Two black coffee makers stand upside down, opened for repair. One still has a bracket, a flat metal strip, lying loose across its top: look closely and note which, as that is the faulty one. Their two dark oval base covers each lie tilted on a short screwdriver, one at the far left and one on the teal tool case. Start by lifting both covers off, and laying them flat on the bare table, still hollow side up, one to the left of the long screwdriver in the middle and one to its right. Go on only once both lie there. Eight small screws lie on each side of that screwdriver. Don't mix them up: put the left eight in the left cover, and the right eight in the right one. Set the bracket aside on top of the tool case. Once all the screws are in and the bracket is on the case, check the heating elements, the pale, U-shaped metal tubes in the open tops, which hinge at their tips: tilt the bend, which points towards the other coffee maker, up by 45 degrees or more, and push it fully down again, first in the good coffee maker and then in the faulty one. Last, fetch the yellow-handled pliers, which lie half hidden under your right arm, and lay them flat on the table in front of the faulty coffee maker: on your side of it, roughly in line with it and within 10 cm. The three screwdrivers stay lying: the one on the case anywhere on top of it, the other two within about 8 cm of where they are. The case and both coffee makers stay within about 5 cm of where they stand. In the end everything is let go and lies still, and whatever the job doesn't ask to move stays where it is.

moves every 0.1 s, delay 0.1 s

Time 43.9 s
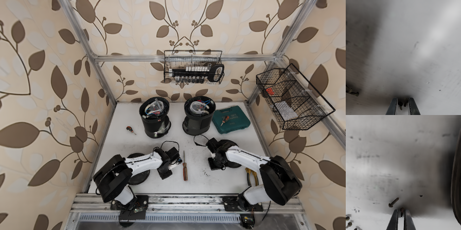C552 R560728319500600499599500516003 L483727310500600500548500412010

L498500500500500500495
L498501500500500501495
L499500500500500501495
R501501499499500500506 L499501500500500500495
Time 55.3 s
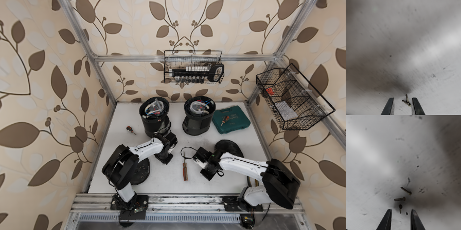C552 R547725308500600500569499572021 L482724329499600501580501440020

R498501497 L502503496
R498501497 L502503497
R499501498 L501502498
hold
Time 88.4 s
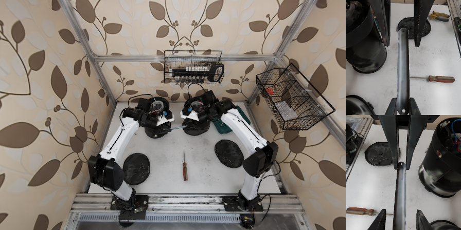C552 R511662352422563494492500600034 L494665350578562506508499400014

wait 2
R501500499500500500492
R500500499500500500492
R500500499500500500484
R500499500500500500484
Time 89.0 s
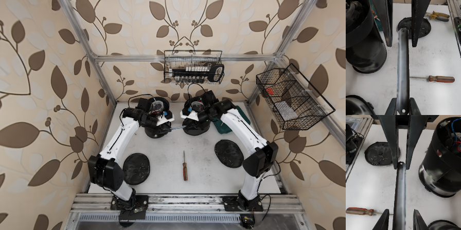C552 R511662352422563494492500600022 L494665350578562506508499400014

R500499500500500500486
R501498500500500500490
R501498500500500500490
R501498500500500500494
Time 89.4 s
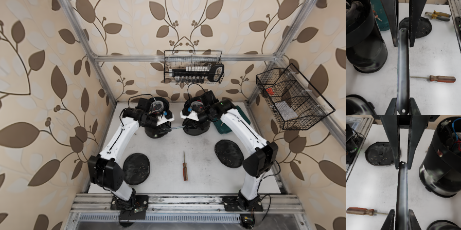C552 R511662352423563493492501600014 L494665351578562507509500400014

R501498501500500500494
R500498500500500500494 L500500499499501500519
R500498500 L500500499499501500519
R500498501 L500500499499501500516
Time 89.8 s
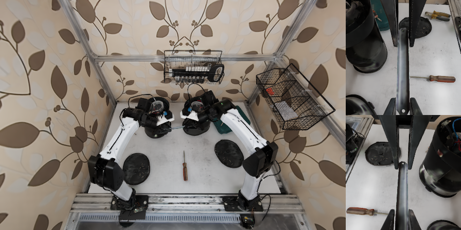C552 R511662352423563494492501600014 L494665350578563506508499400031

R500499500
L501499502
L502499502
R511500500 L498497502
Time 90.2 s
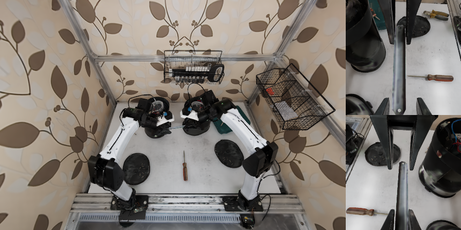C552 R511662352422563494492500600014 L493665350578563506508499400032

R521499501 L495496502
R539502498 L489494503
R554504495 L483493504
R559507487502506502490 L482494508498495500500
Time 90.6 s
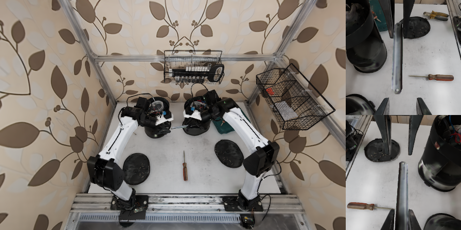C552 R520665354424565494495503600014 L491662351578562507508501400032

R557503480504513504490 L484495510497492501500
R555501478507521505490 L488496514496484501500
R553498485511526506490 L489494520495477502500
R560506494511533505490 L489494528495469503500
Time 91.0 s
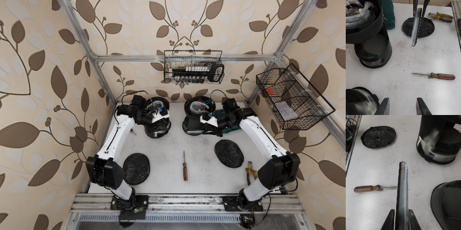C552 R540670346424564508514504599014 L488661354577563512517498402032

R568514502511539504490 L488493532496464504500
R572519515510542503490 L489493536496460505500
R573520526510543503490 L490494539497458505500
R569518544511543502490 L490494541497456505500
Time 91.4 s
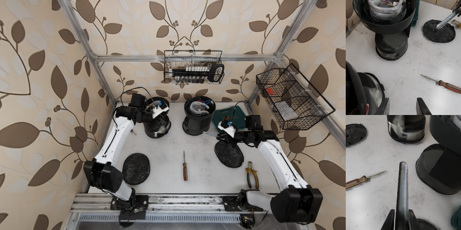C552 R564678346434561543554501584014 L486659361567567531547493412032

R566519554510543502490 L487491542498455505500
R560515566511544501490 L485487544499454504500
R558512573512545501490 L485487547500454504500
R560512577512547501490 L484494548499453505496
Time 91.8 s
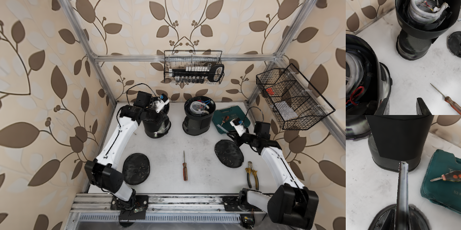C552 R582688362457560567584500554014 L485656370549572550576494435032

R562510578513549501490 L484500546498453505500
R562510576514550500490 L483504543497453505500
R561509574515550500490 L481506539497453506500
R554508565516547499490 L481510534497455506500
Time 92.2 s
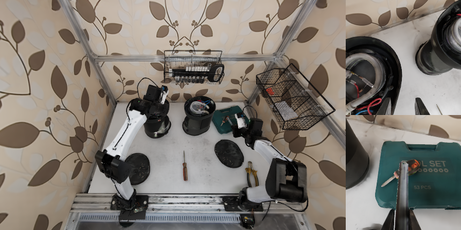C552 R599704384496562579600499506014 L486655384522575562596495472028

R549506557518544498490 L481513528497458506500
R535503538517536498490 L482515519497465506500
R524501524516530498490 L482513514498471505500
R517493514515521498490 L483509507499479505500
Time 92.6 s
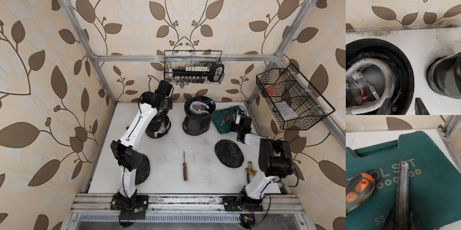C552 R607712394520557580597498478014 L485658390504578562600497498028

R513495508511514499490 L485505504501485505500
R511497504508509499490 L487503503502490504500
R508498502506506499490 L490502504502492504500
R505498501505504499490 L491502505502493504500
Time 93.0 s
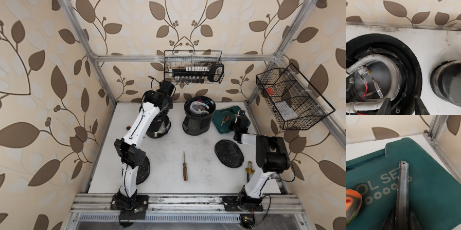C552 R609712396527552581595499469014 L484659390498579561600498505028

R504498500504503499490 L491502505502494504500
R504498499504503499490 L493501505502495503500
R504498499503503499490 L496502504502497502500
R504498499503503498490 L498502503
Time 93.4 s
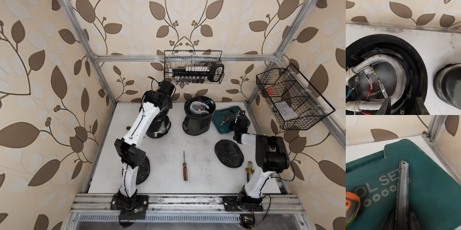C552 R609712397528551581595500468014 L481659391493578562599500510028

R503498499503502499490 L500502503
R502498499 L501501502
L501500502
hold
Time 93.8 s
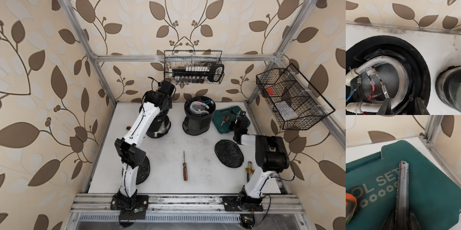C552 R610712396530549582594499466014 L481659391492578563599501511028

hold
hold
hold
hold
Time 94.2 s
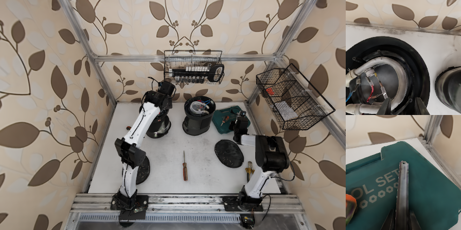C552 R610712396530549582594499466015 L481660392492577563599501511028

hold
R499500500500500500517
R499500500500500500517
R499500500500500500514
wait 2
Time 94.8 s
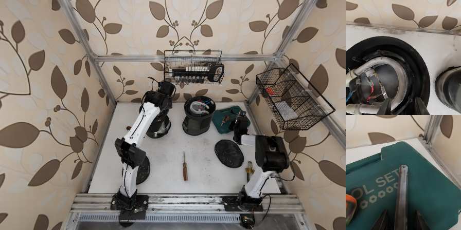C552 R610712396530548582594500466029 L481660392492577563599501511028

hold
R498490498
R496480495
R487463492499499500500
R480444490499498500500
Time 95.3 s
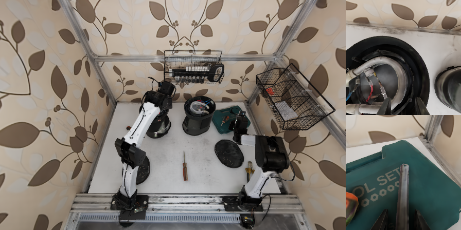C552 R609710395530550581594499466029 L481660392493578563599500511028

R468427489497495500500
R461421490494492500500
R456422487491490501500
R454431482487490501500
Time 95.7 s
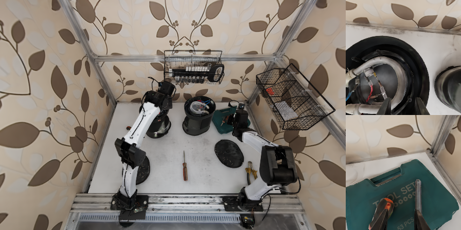C552 R595684395522548585597500474029 L482660392493578563599501511028

R452441477484490500500
R450446475482489500500
R445454472482489499500
R441460471482490499500
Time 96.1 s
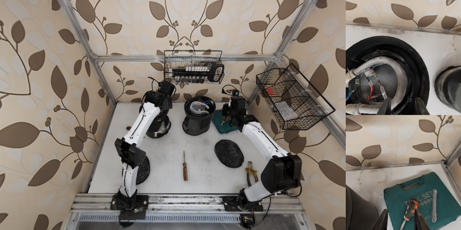C552 R577661393510554584599500488029 L482660392493578563599501511028

R434481472481490498500
R430498472479490498500
R429512473479491497500
R430513475481492497500
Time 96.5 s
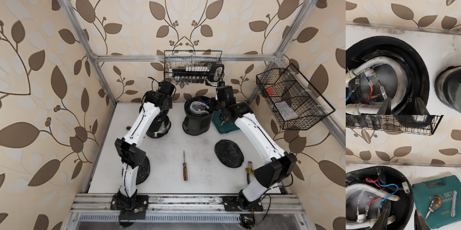C552 R549652388497563577600500503029 L482660392493578563599501511028

R439514482485494497500
R448515488487495497500
R470518498489497497500
R485519506491498497500
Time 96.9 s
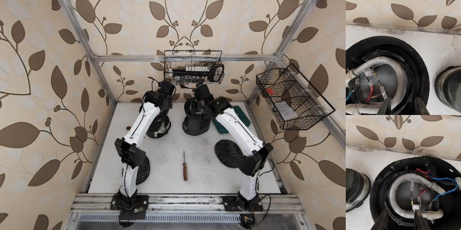C552 R526655386490571570599501513029 L482660392493578563599501511028

R499515503493499497500
R503508498495499498500
R506501495496499499500
R506498496
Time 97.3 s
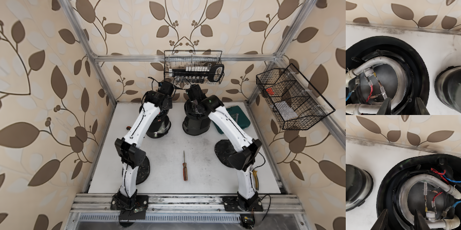C552 R524660388491574566599499514029 L482660392493578563599501511028

R505497496
R505497497
R504498498
R504501499
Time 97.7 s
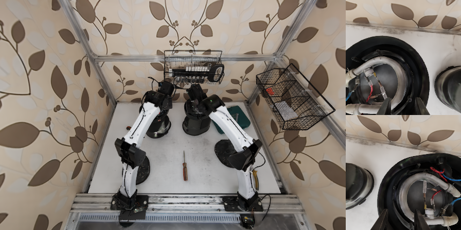C552 R525658387490575566599500514029 L482660392493578563599501511028

R502503499
R500504500
R499502500
hold
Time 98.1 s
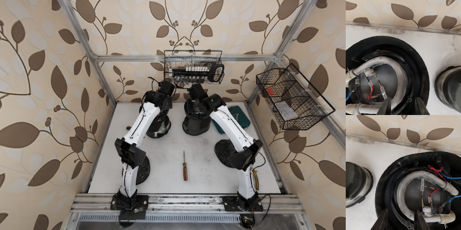C552 R526659386491576565599500514029 L482660392493578563599501511028

hold
hold
hold
R499502505500499500496
R499505509
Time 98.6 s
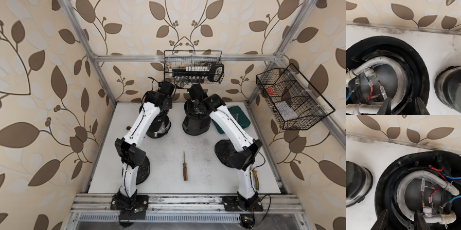C552 R526659387491576564599500515028 L482660392493578563599501511028

R498509513499497500500
R499511513499497500500
R499509513499497500500
R498506511500497500500
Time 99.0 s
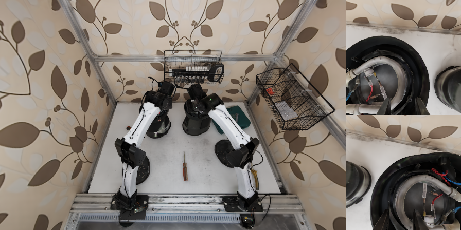C552 R526664390490578562599499517026 L482660392493578563599501511028

R496503509501497501500
R497504506
R497504505501498501500
R498507506
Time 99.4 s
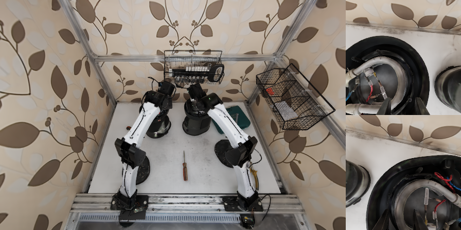C552 R525665392489578562598499519026 L482660392493578563599501511028

R499507505
R499504504
R499499503
R499498502
